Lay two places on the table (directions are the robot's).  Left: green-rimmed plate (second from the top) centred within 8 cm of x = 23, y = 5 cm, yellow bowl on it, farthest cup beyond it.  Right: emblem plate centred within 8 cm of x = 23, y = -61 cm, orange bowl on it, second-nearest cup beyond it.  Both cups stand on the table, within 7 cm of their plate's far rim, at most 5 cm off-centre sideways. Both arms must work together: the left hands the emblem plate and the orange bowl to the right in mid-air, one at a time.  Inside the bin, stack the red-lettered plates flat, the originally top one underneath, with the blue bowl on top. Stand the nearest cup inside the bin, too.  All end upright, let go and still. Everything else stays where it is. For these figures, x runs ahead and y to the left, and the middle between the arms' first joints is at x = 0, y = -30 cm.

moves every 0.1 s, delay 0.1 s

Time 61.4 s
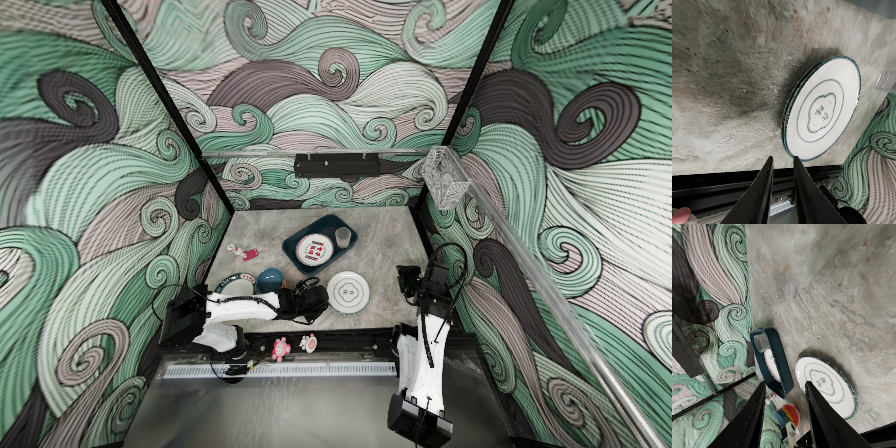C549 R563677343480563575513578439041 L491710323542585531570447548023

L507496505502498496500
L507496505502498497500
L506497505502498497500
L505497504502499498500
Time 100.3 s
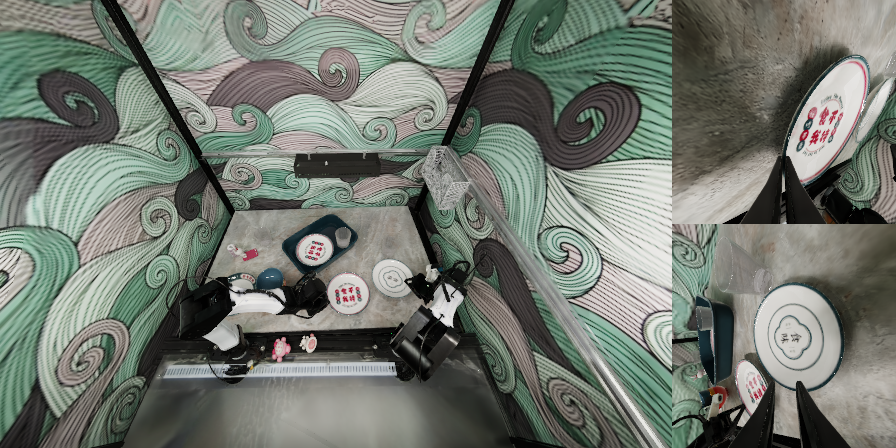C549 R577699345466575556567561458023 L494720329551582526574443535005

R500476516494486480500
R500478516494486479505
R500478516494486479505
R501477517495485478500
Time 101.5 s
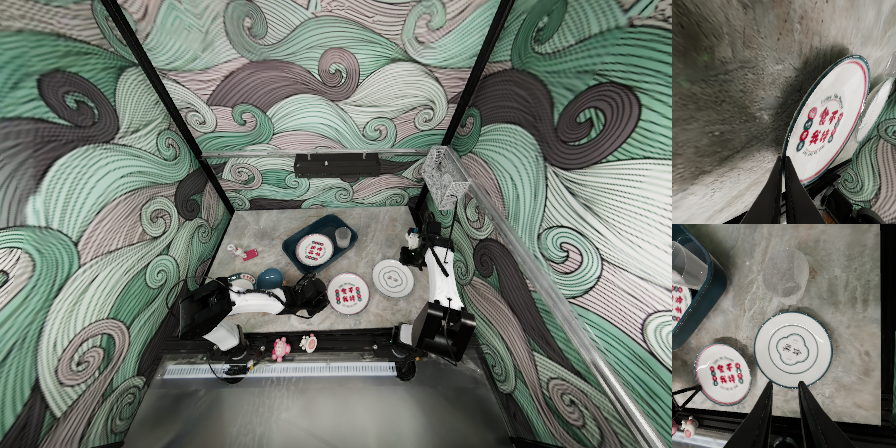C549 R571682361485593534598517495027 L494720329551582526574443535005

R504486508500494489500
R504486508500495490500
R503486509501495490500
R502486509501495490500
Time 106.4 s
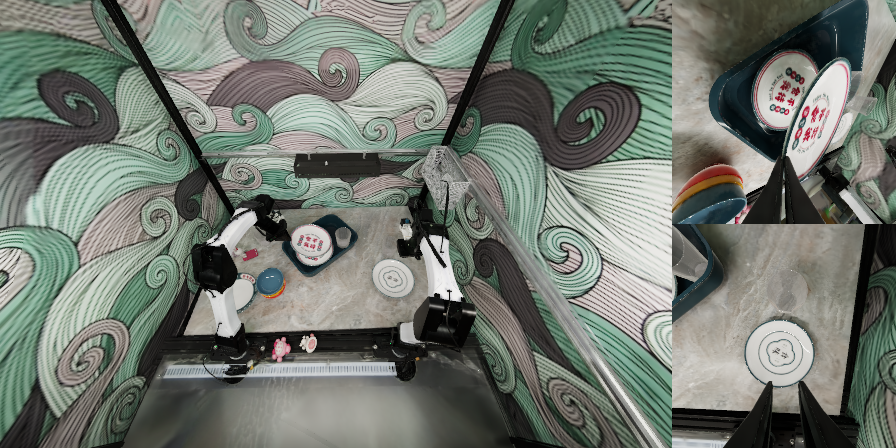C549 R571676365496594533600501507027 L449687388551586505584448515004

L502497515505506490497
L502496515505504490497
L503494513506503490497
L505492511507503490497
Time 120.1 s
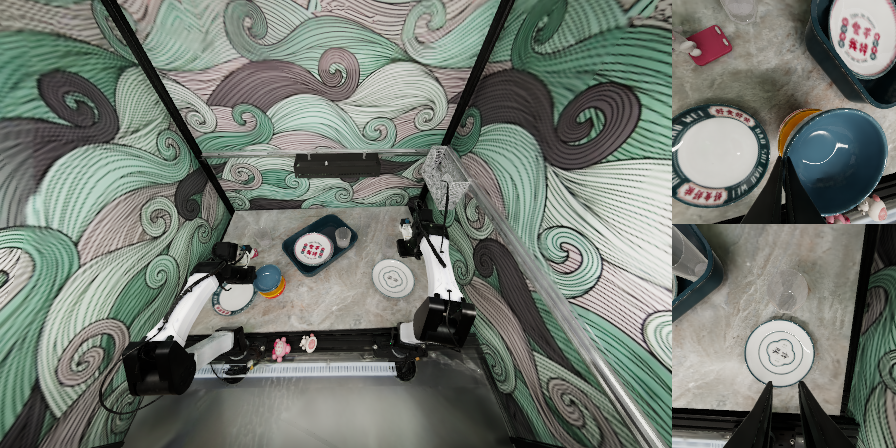C549 R571676365496594533600501507028 L417695347519591537598484489005

hold
hold
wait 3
L505491508
L511483515499500500496
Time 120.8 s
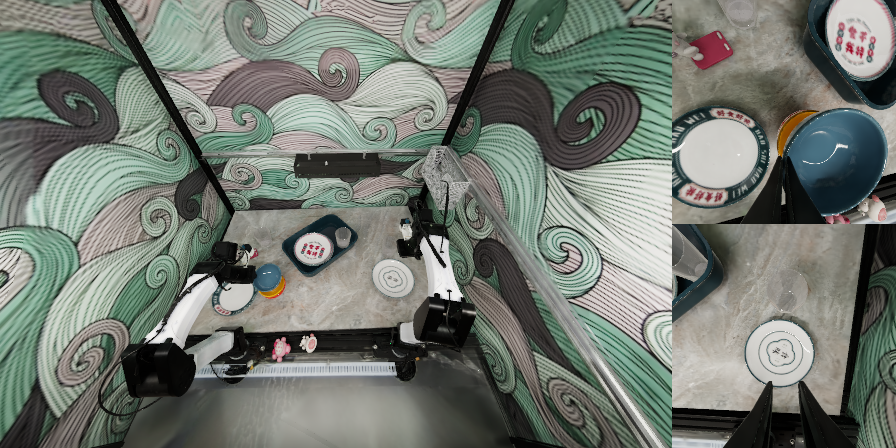C549 R571676365496594533600501507028 L418694348519591538598484489005

L519480524
L522484528496498499496
L523494528494497500496
L523500528494497500496
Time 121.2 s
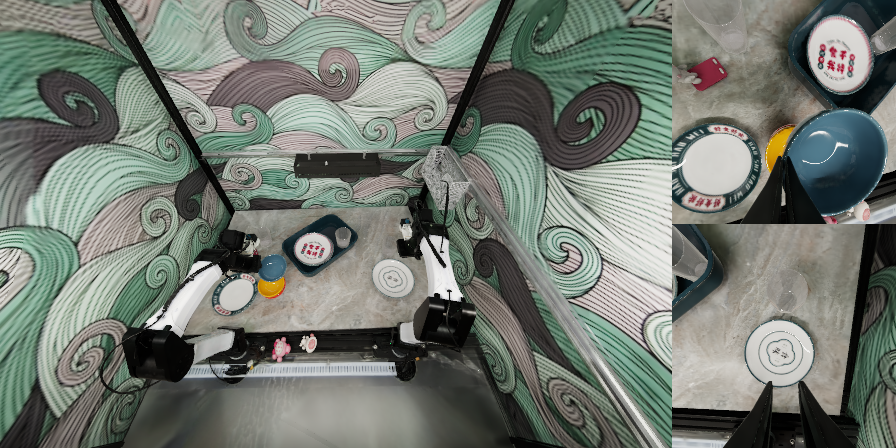C549 R571676365496594533600501507028 L426686357520591537598484486005

L523503529495497501496
L523504530495497501496
L523504533496496501496
L523506534496497501496
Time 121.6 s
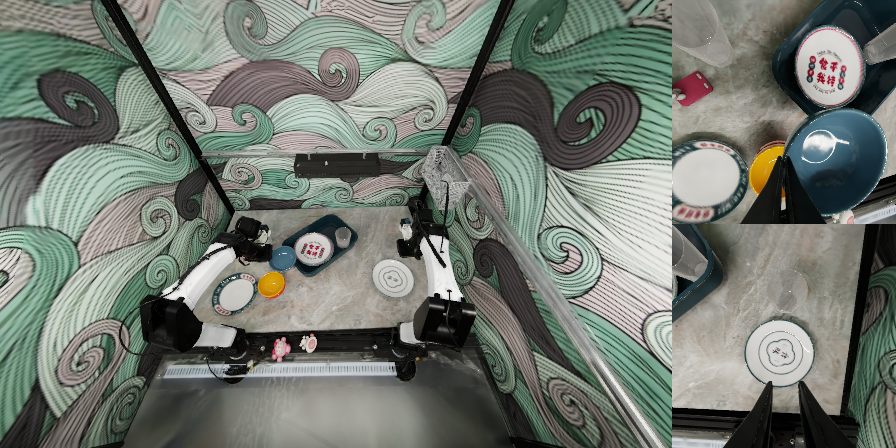C549 R571676365496594533600501507028 L434686368520592533598484487005

L523508533496497501496
L524509532496497501496
L524511531495498501496
L524512530495498501496
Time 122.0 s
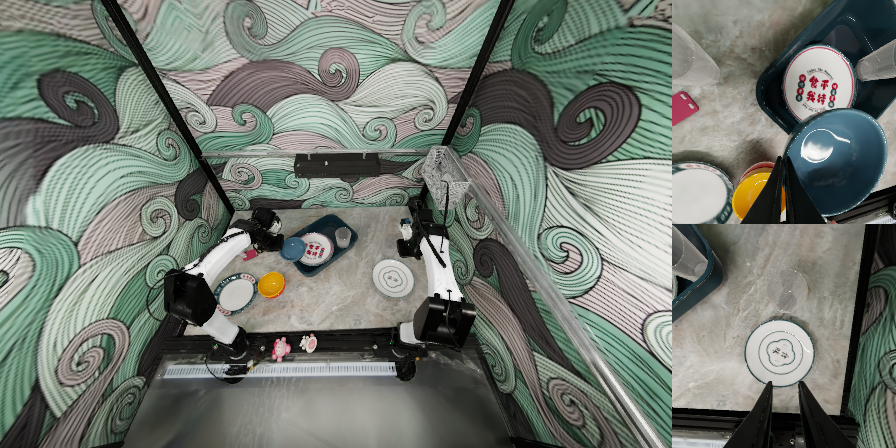C549 R571676365496594533600501507028 L444687380519593531598483489005

L523515530495498501496
L522516528495498501496
L513514517495498502496
L511513514495498502496
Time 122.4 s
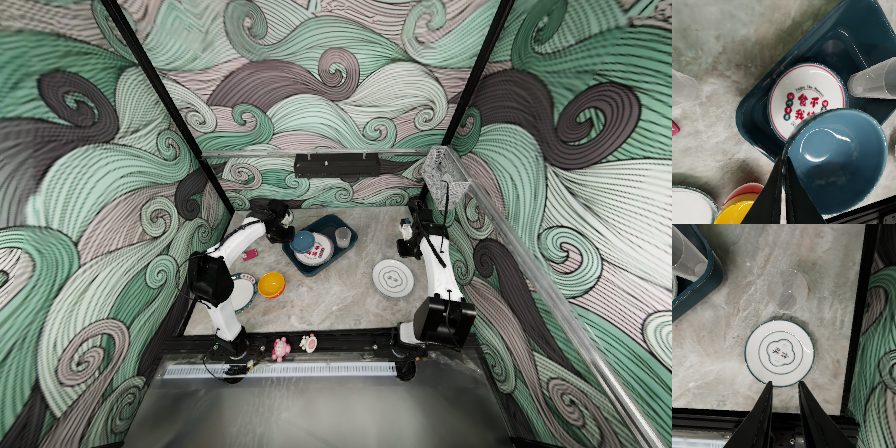C549 R571676365496594533600501507028 L452690390520594529598483489005

L509512512495499502496
L511512514496499502496
L509514510496499502496
L506514506495499502496
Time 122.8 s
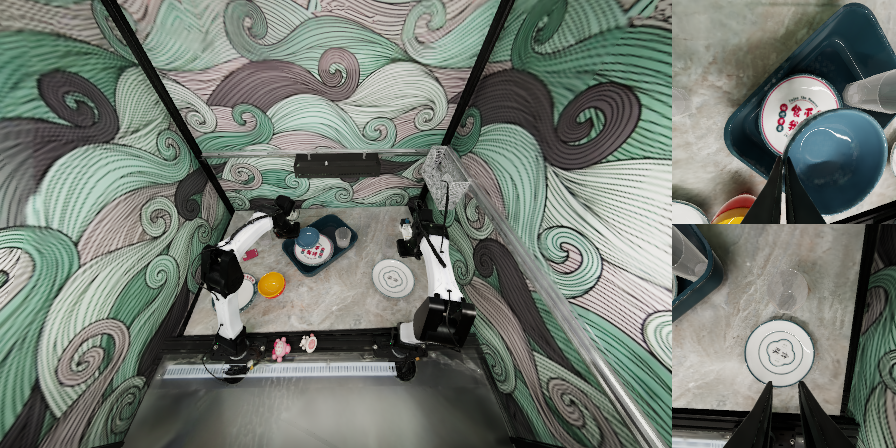C549 R571676365496594533600501507028 L456691395520594528598483490005

L504512505496499502496
L503511506496499502496
L503511504496500502496
L503512503496500502496
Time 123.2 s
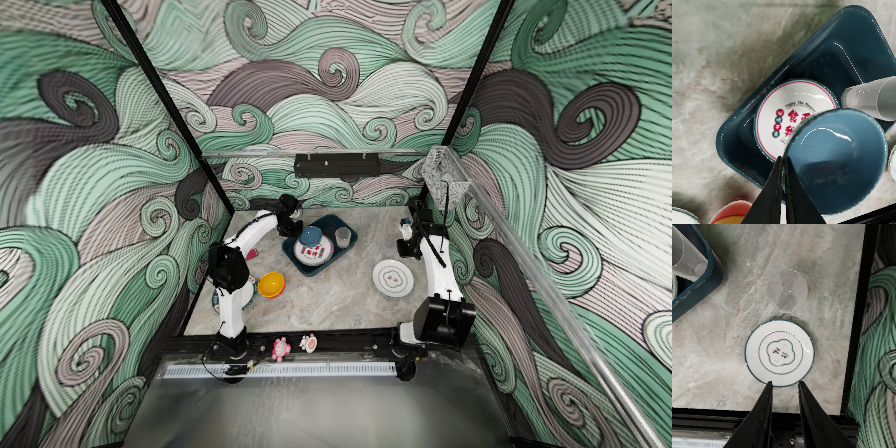C549 R571676365496594533600501507028 L458692398519594527598483491005

L503512503496500502496
L503512503496500502496
L501511502497500502496
L499510499497499502496
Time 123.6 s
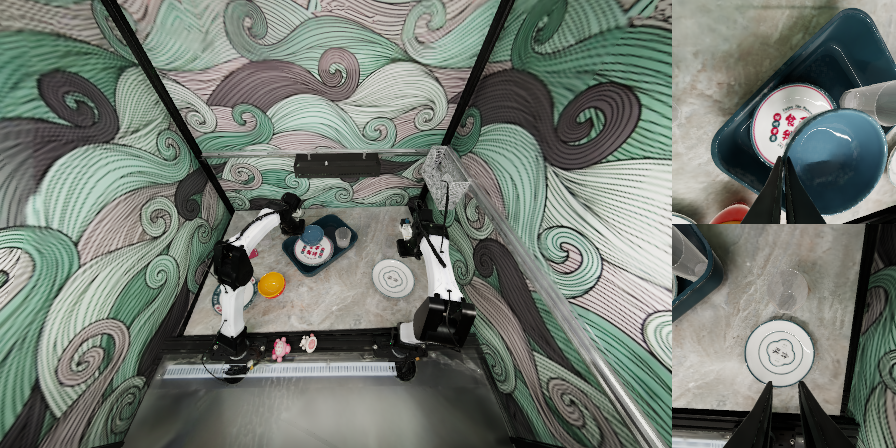C549 R571676365496594533600501507028 L460692400519595526598483491005

L498510497497499502496
L498510497497500502496
L498510497497500502496
L498510498497500502496
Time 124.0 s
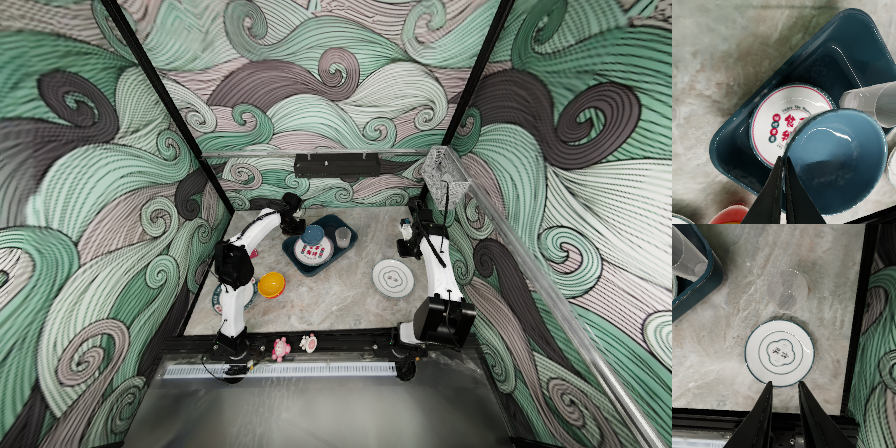C549 R571676365496594533600501507028 L460692400519595526598483491005

L498509498497500501496
L498507498
L499503499
hold
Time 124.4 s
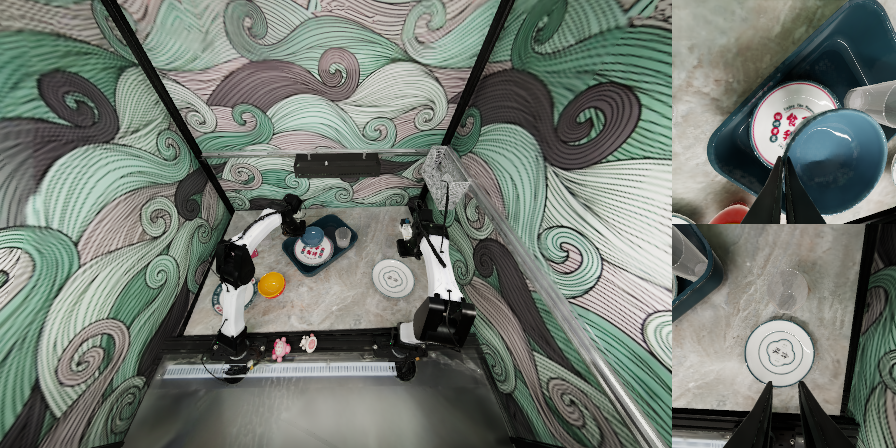C549 R571676365496594533600501507028 L460695400518595524598484491005

hold
L499513500
L500525500
L501538500
L501541502501500501496
L503536506504500500496
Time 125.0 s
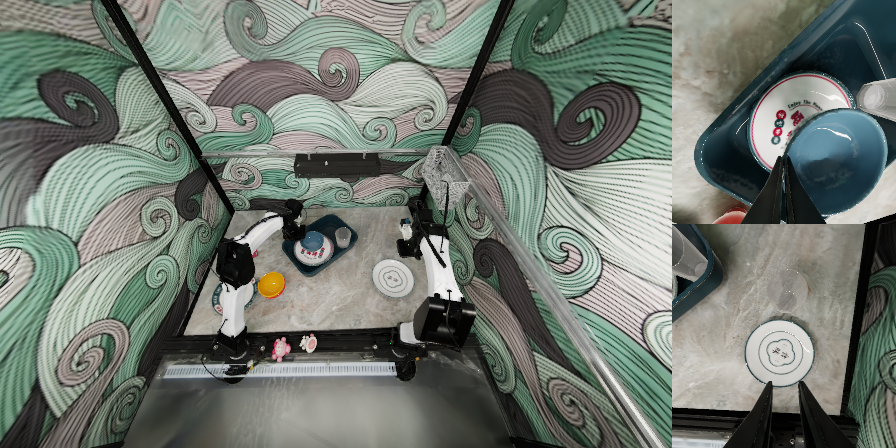C549 R571676365496594533600501507028 L459705397516597520599485492005

L503533509505500499496
L503526508504500499496
L503520507503500499496
L503511506503500499496
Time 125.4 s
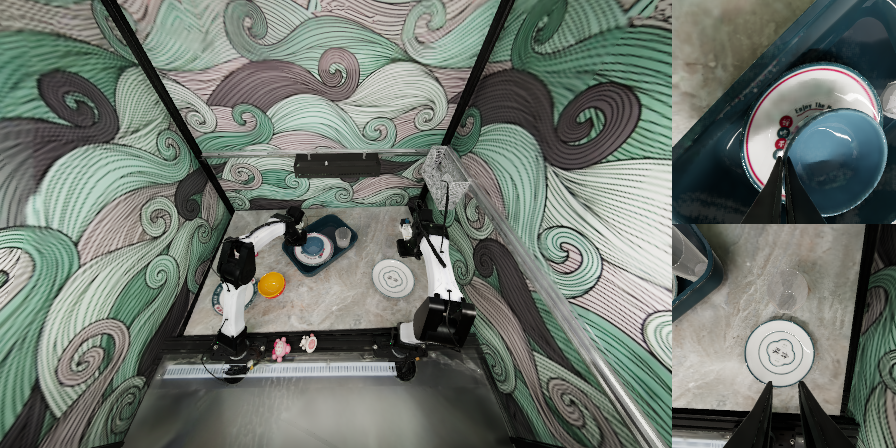C549 R571676365496594533600501507028 L459713398516596522599485492005

L502507504
L501506502
L500506500
L500506499
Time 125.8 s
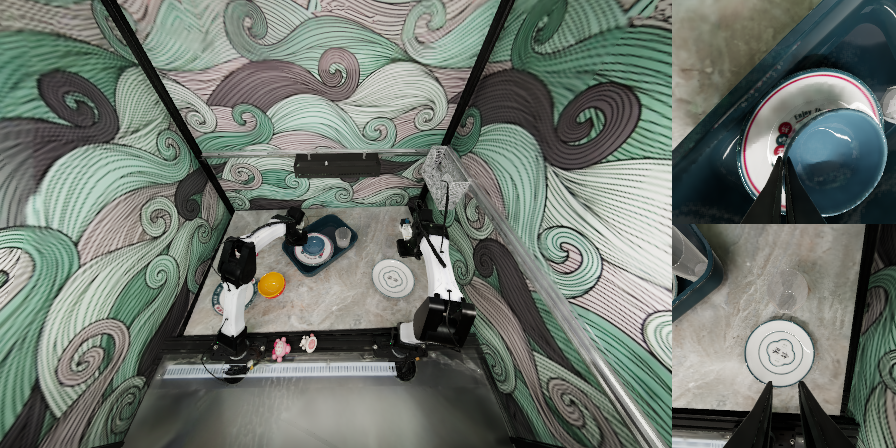C549 R571676365496594533600501507028 L460713400517596524598484492005

L500506499
L500505499500500500524
L498504498499500501524
L498503497499500501518
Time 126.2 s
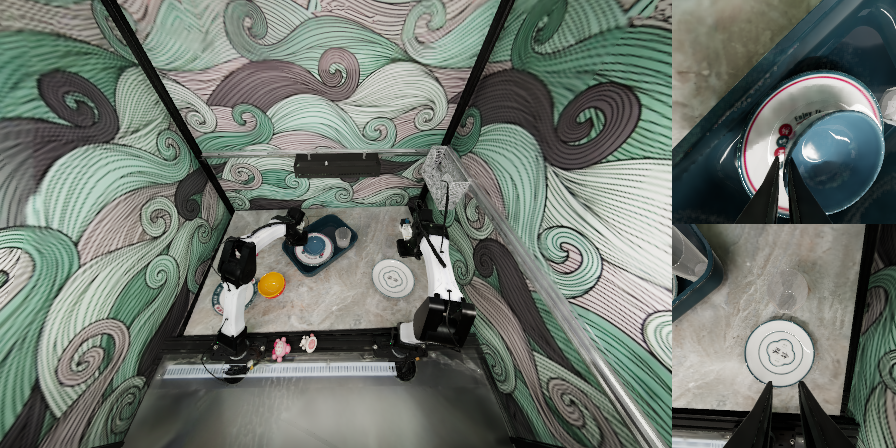C549 R571676365496594533600501507028 L460714400518595525598483492027

L498502498
L498501498
hold
hold
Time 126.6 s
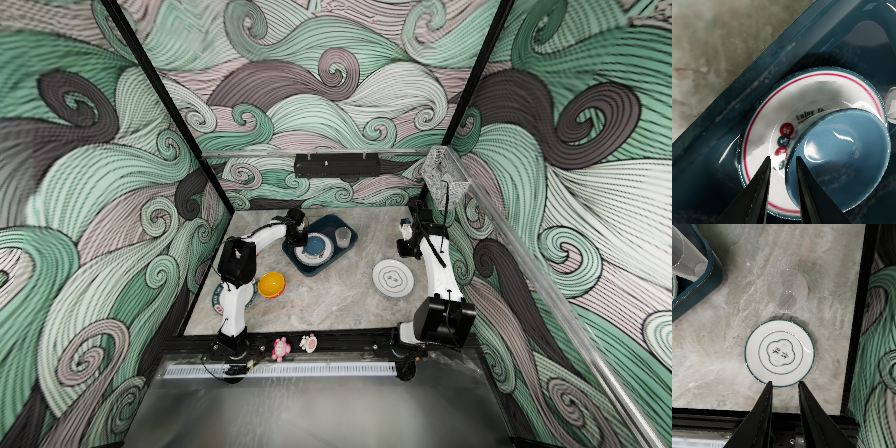C549 R571676365496594533600501507028 L460715400518595524598484492028

hold
L499488499
L500476499
L500465500
L501454503
L490458504502500501500
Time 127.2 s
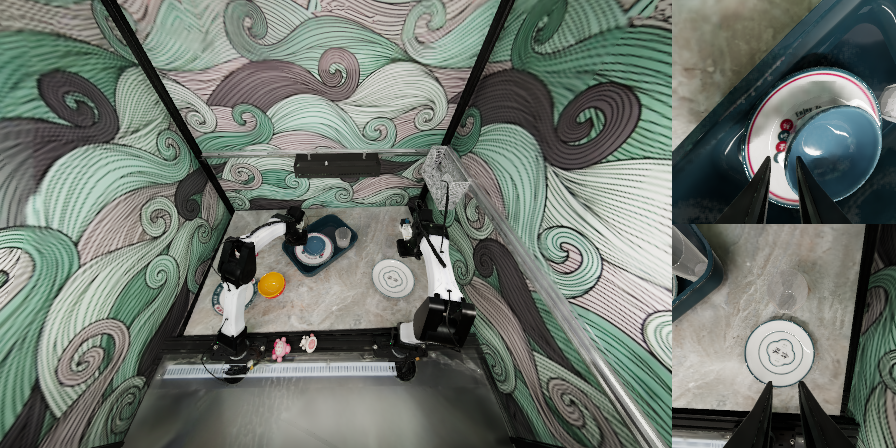C549 R571676365496594533600501507028 L460709400517596523598484492028

L477464504502499504500
L466470505501498506500
L457468509503498507500
L454466513504498507500
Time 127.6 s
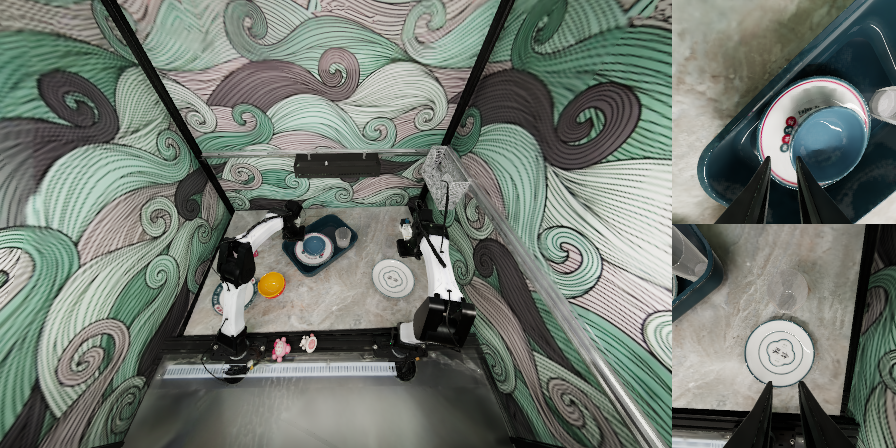C549 R571676365496594533600501507028 L453703401513597523599488494028

L454467512505499508500
L455469512505500508500
L455472511505500508500
L454474512505500509505
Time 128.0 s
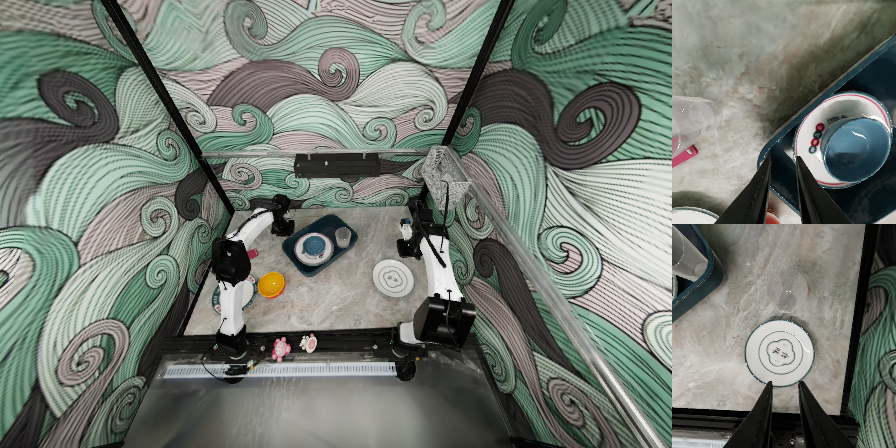C549 R571676365496594533600501507028 L440699406505597525600496497028

L454476512505499509505
L468479509504500507500
L471483508504500506500
L474487508503501505500
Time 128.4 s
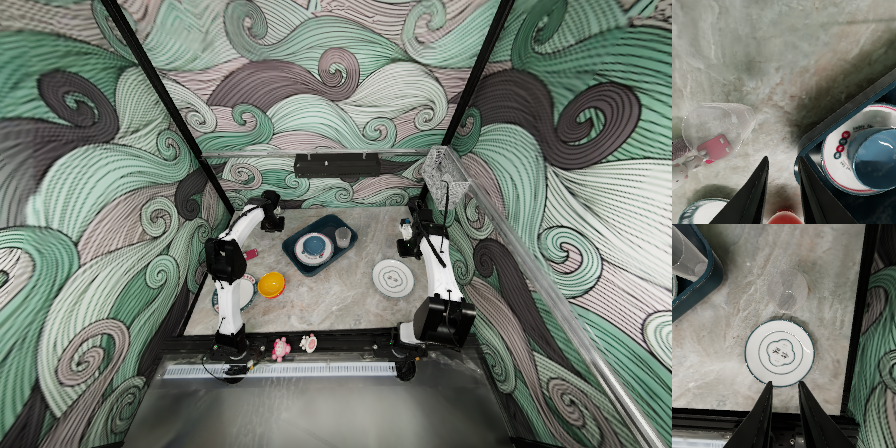C549 R571676365496594533600501507028 L428695409498596528600503499032

L474488508503501505500
L476489508503500505500
L480491508503500504500
L484493507502500504500
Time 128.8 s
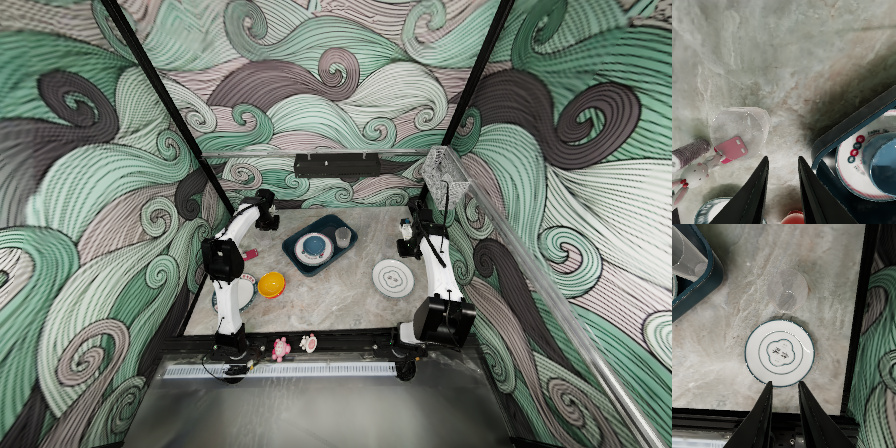C549 R571676365496594533600501507028 L422694410494596529600506500032

L485493507502501503500
L485494507502500503500
L485496507501500503500
L486497507501500503500
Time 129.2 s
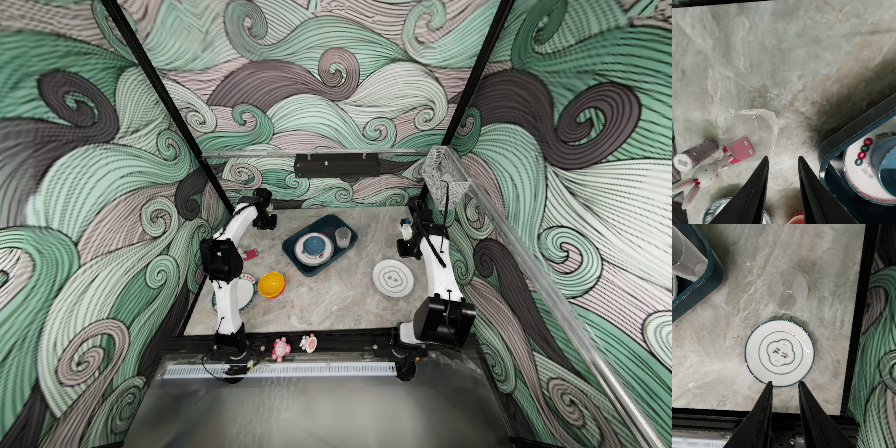C549 R571676365496594533600501507028 L419693411492595530600508500032

L486498507502500503500
L489498505
L492499504
L494499504
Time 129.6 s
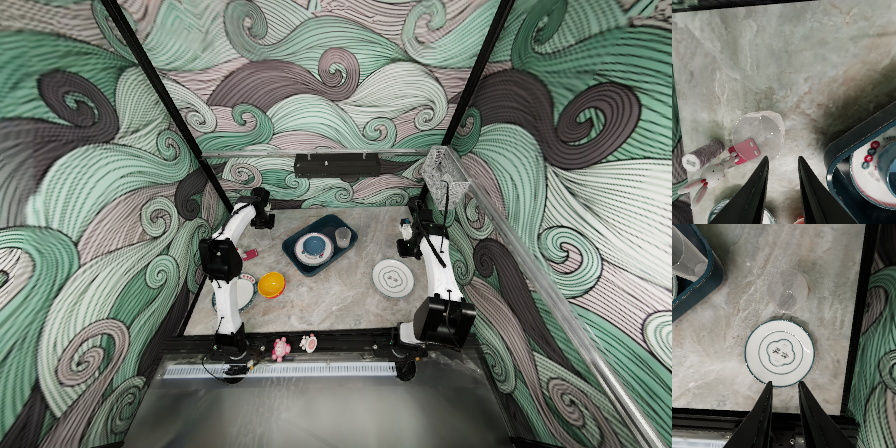C549 R571676365496594533600501507028 L416693411490595530600510501032

L495499504
L495499504
L495499504
L496499504
L497499503
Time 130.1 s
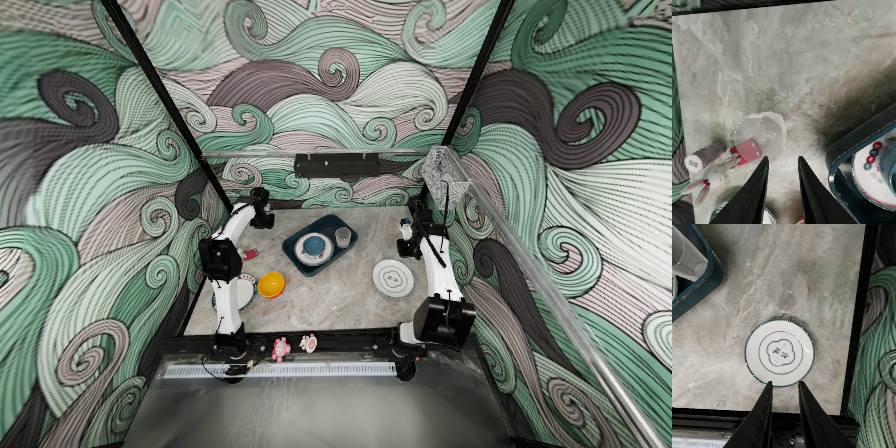C549 R571676365496594533600501507028 L415693412490595531599511501032

L499499502
hold
hold
L501512503
L501523505
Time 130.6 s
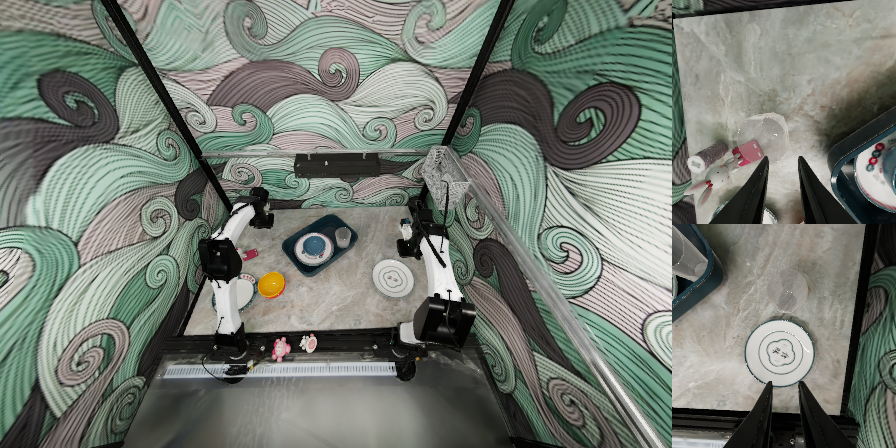C549 R571676365496594533600501507028 L415693413490594532599511500032

L502534506
L501538504
L501530504
L501523503
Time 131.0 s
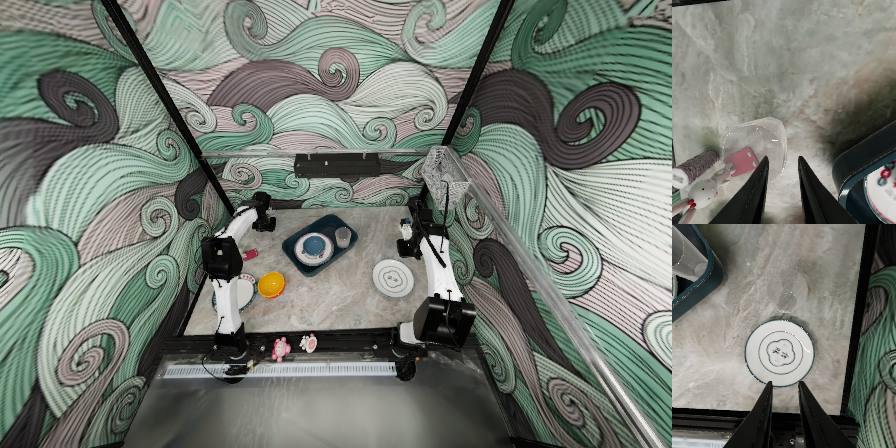C549 R571676365496594533600501507028 L415703413489595530599511500032

L501518503
L501514501
L501511500
L501507499
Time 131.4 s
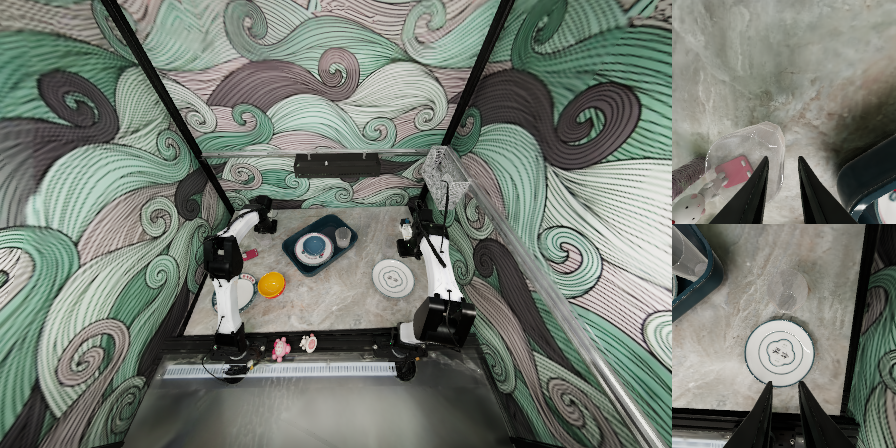C549 R571676365496594533600501507028 L415706415490594532599511501032

L501506498
L500507496
L500507496
L500506496
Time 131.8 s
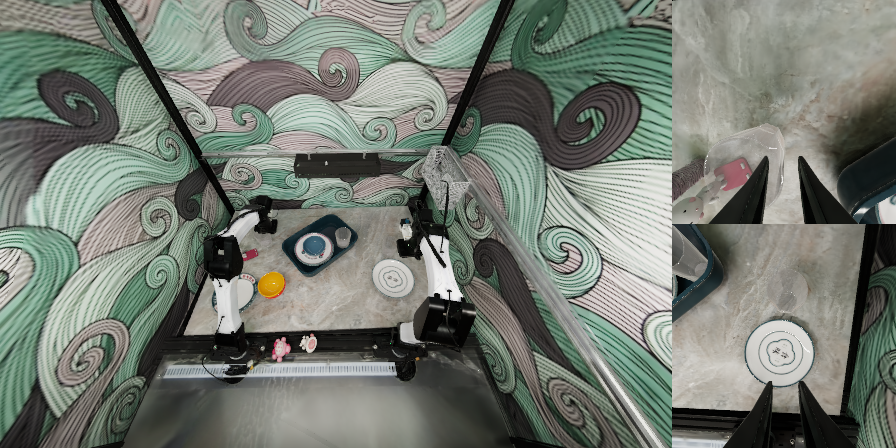C549 R571676365496594533600501507028 L415707415490594532599511501032

L500503498
L501502498
L501501499499500500474
L501501499499500500474
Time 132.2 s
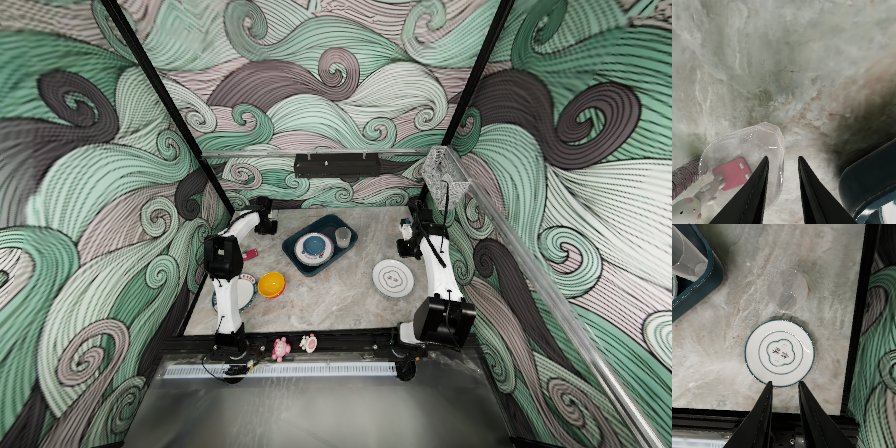C549 R571676365496594533600501507028 L415708414489594532599511501019

L500500499499500500488
L501499500
hold
hold
L501499500500500500495
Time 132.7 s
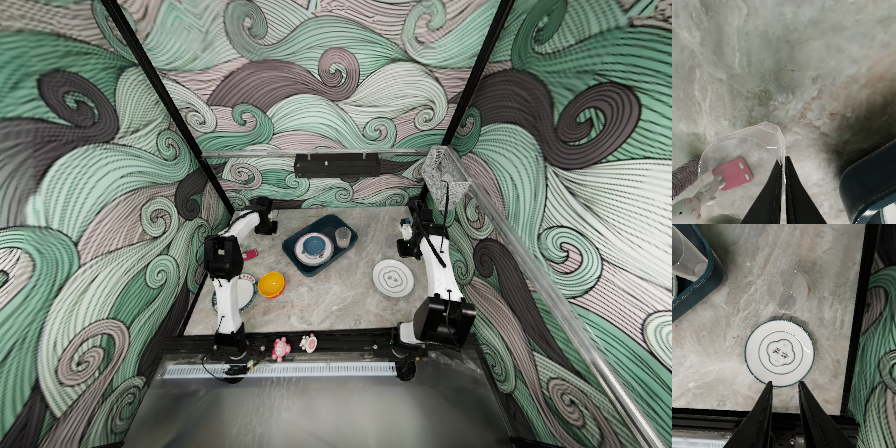C549 R571676365496594533600501507028 L415708414489594531599511501005

L501499499500500500495
hold
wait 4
L500489500
L500479500
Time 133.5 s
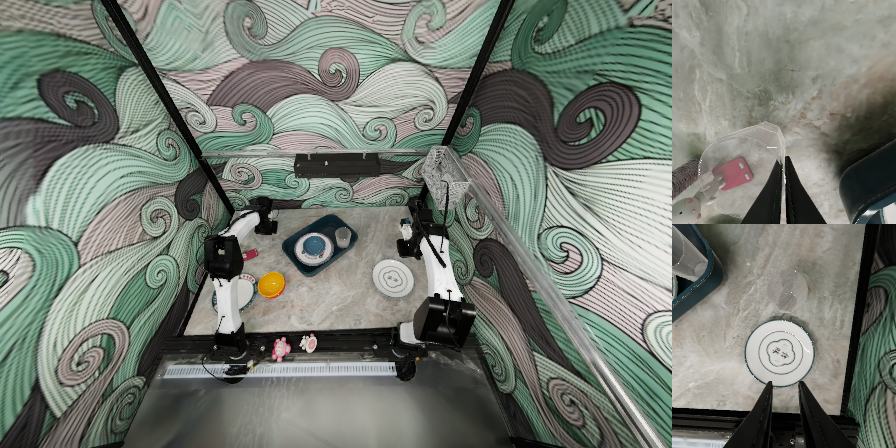C549 R571676365496594533600501507028 L415708414489595531599511500005

L500480500
L500483503
L500491502
L500492502
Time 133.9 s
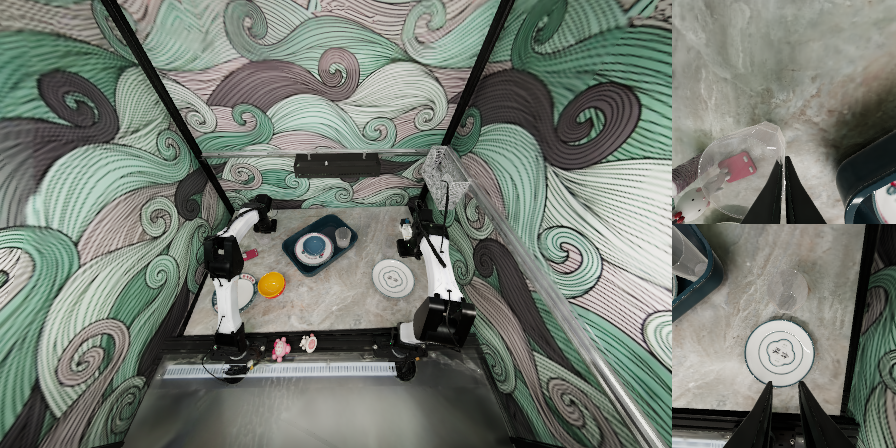C549 R571676365496594533600501507028 L415705413489595529599511500005

L500491504
L500491505503500499496
L500491505503500499496
L501493504
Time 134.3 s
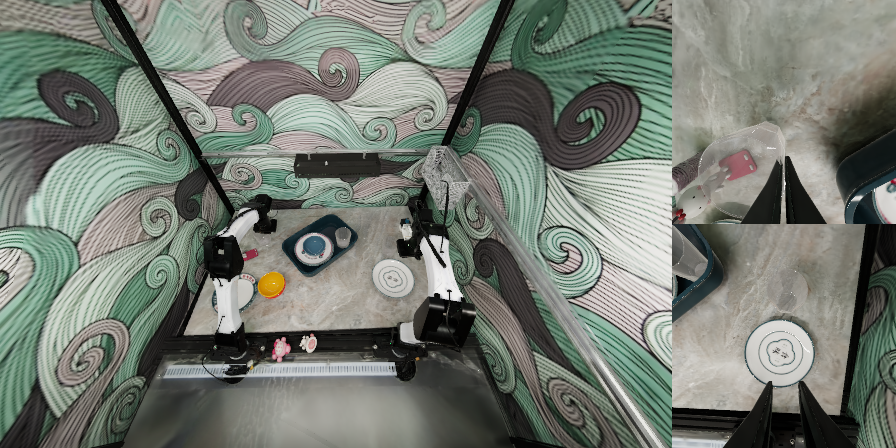C549 R571676365496594533600501507028 L415704414489595529599511500005

L501495502
L501497501
L501497502
L501497501
L501497501
L501497501
L500497501
L500497501
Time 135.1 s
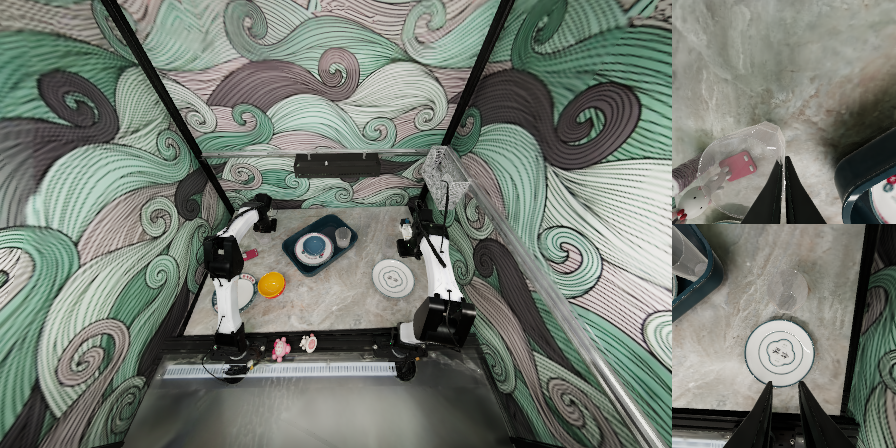C549 R571676365496595533600501507028 L416704414490595530599511500005

L500497501
L500497501
L500497501
L500492489
L501486478
L501484464
L500484457
L499492455
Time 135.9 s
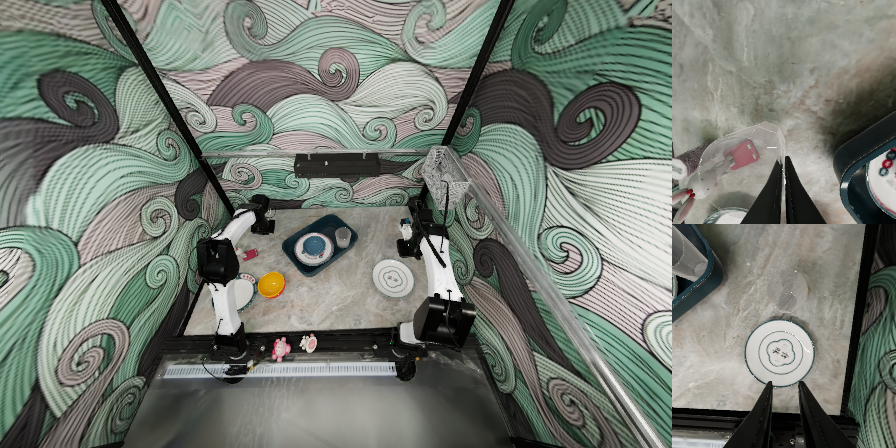C549 R571676365496595533600501507028 L415698405490594531599510500005

L499499455
L499505456
L497507457
L490509460
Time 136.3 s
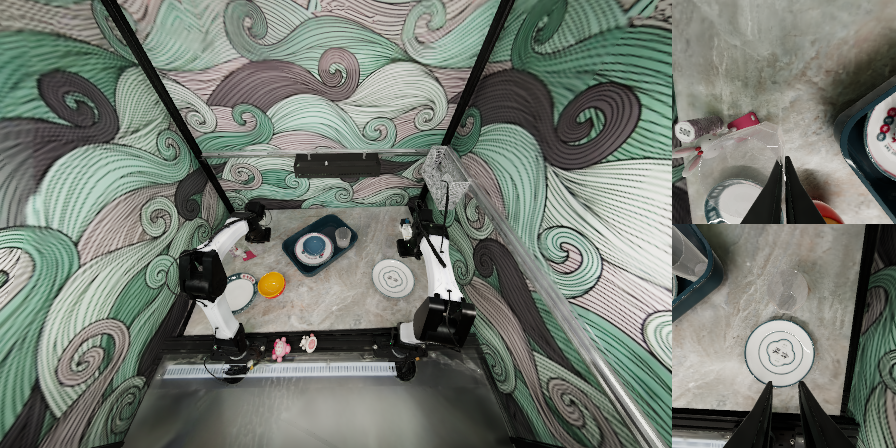C549 R571676365496595533600501507028 L414696390490595531599510500005

L483511462
L477513469
L471515475
L479513486
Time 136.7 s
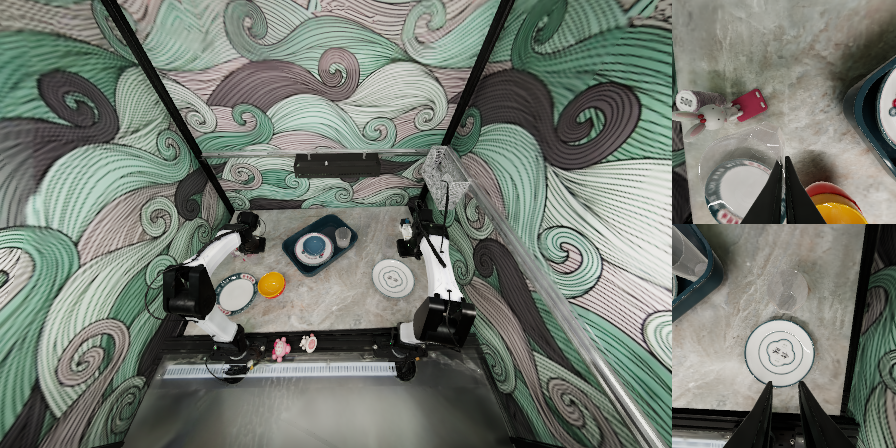C549 R571676365496595532600501507028 L409698379490594532599510502005

L490511493
L499518498499503501496
L501526497498503501496
L500528496498502501496
